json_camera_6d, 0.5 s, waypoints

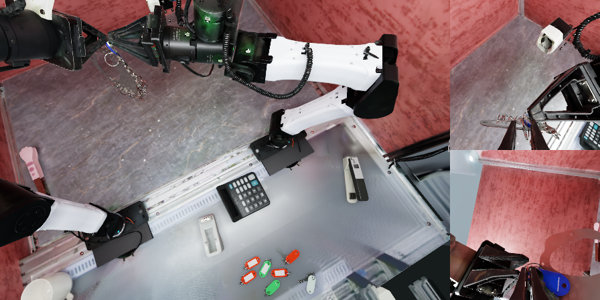R -194 -199 372, -99 -5 -9, -9 16 98, 2. L -221 -191 353, 29 -44 85, 92 36 -13, 13. Camera 714, -2 -30 -95
{"right": {"position": [-0.194, -0.199, 0.372], "rotation": [0.040, -0.985, 0.165, -0.093, 0.161, 0.983], "gripper": 0.002}, "left": {"position": [-0.221, -0.191, 0.353], "rotation": [0.253, -0.823, -0.509, 0.923, 0.363, -0.129], "gripper": 0.013}}

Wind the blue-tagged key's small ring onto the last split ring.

{"right": {"position": [-0.188, -0.200, 0.372], "rotation": [0.278, -0.950, 0.140, -0.063, 0.127, 0.990], "gripper": 0.000}, "left": {"position": [-0.221, -0.186, 0.356], "rotation": [0.244, -0.823, -0.513, 0.926, 0.355, -0.128], "gripper": 0.014}}
